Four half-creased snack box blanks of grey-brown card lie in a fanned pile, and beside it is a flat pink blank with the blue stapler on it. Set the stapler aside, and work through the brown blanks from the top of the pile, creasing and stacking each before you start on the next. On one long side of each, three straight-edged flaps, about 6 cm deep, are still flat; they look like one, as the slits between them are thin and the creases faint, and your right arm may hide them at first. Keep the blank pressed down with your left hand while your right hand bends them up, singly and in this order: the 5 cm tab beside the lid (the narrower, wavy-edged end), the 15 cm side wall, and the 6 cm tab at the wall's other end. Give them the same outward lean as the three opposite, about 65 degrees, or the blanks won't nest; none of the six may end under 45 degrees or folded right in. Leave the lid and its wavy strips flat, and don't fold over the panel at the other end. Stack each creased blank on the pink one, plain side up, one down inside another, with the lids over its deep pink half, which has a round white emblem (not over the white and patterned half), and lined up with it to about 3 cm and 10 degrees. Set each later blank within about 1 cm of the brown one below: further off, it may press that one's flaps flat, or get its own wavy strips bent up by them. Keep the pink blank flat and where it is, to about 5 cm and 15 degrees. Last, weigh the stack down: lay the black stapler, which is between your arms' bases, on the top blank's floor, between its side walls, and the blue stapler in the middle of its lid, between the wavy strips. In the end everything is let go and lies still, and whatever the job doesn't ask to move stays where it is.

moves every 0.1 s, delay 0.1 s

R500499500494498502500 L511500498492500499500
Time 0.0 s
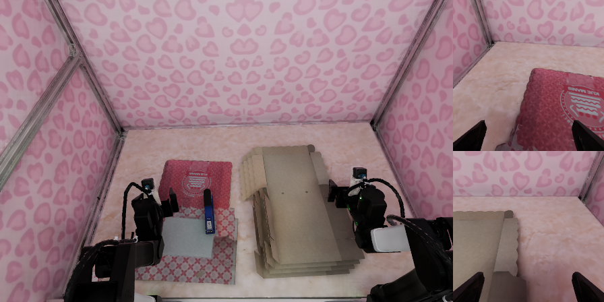C551 R590701377502532595600500498089 L430699369487533593599499515089

R500498501487497505500 L521500496484501498500
R500494502483495507500 L529496496479501497500
R498490505481494508500 L529493496477499497500
R496498501477494510500 L527503490472498497495
R495506496474493510500 L526512485468497497495
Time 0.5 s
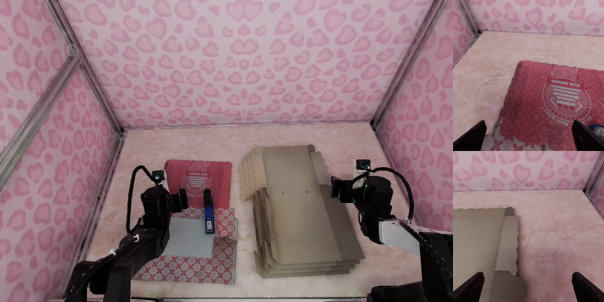C551 R592698379497544590600504501089 L440696370492549587599499510088

R495508493473493511500 L524512482467497498495
R495505492474493511500 L525510482468497498500
R494503493474493511500 L525512480467497498500
R493505492473492511500 L525511478467497498500
R493507491472492511500 L525509478468497499500
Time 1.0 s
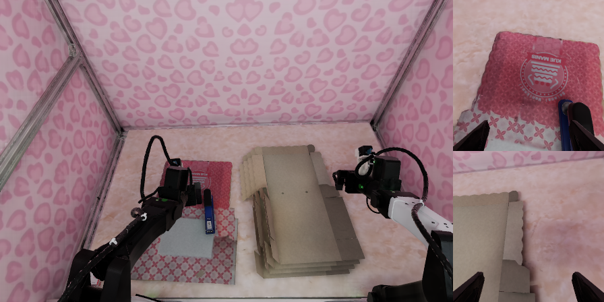C551 R592696380486566574599516504089 L453697368495576565600499510082

R493506489473492511500 L526506477468498498500
R492504488473492511500 L527505476468498498495
R492502487474492511500 L527505475467498497495
R492501486475492510500 L526504474469499497500
R492501485477493510500 L522504473471499498500
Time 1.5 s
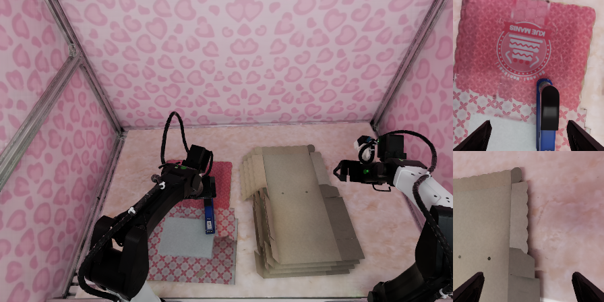C551 R592696381476580554596526504089 L464697367496592539599500510078

R492502484479493509500 L518502473474499498500
R492502485484495507500 L510501476481498499500
R493501486487495507500 L508500479483498500500
R493499488489496506500 L507499480485499500500
R494498492490496506500 L509498485486499500500
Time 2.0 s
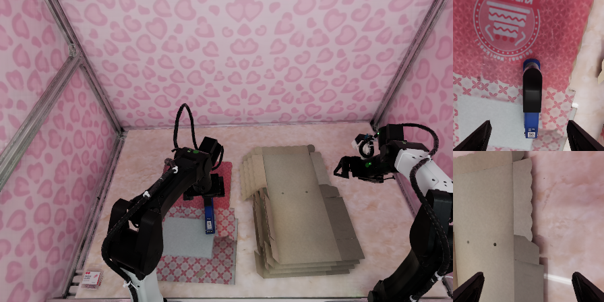C551 R591696379468588535594533504089 L472698363498599516599500511078

R495497493490497506500 L509499484486499499500
R495498493490497506500 L509499484486499500500
R495498493490497506500 L508499484486499500500
R495498492491497506500 L507499484487500500500
R494498492493498506500 L504499485490499500500
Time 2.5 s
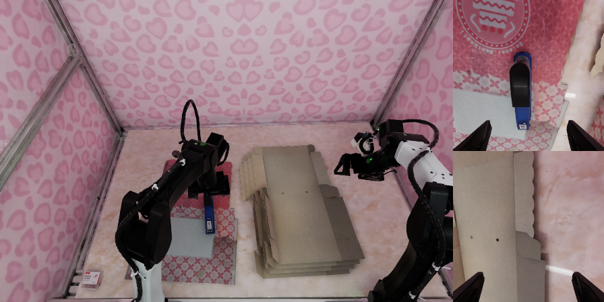C551 R591695380465589527593536503089 L476698363500600506599500510078

R495499492494498505500 L501498486492499500500
R495498493495498504500 L500498487493499501500
R495498495496498504500 L500498488494499501500
R495498495497499504500 L500498489494499501500
R496499496497499504500 L500498490494499501500
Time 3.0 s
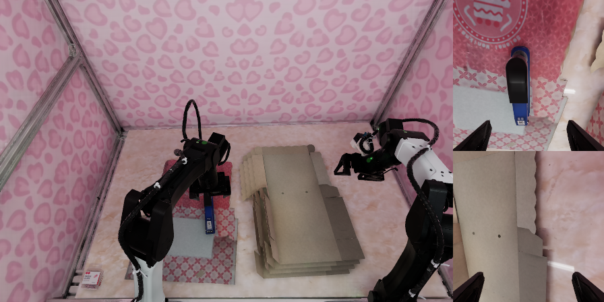C551 R591695378463590523592538503089 L477698361500600502599500510078

R497500497498500503500 L500498491495499500500
R498500498 L499500493496500500500
L499500495
L499500498
hold
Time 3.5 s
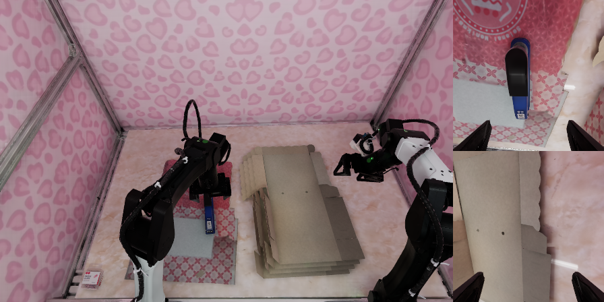C551 R590695378460589521591541502089 L477697359500600498599500511078

hold
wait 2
L493511496501500500495
L487523491501500500495
L488533490500500500491
L492528497503500499494
